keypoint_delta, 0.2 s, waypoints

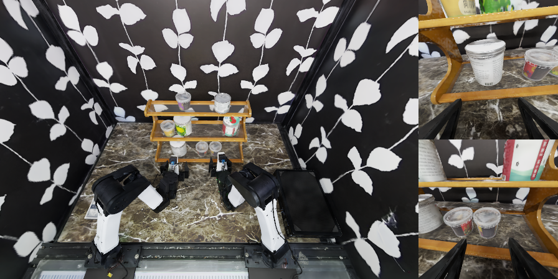R 53 719 466, -14 8 99, 99 4 14, 70. L -163 743 449, 2 23 97, 100 8 -3, 93. Camera 797, 1 77 64, 100 -1 0

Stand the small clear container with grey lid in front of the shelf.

R499511504497521497506513498 L503485512503471507493486501
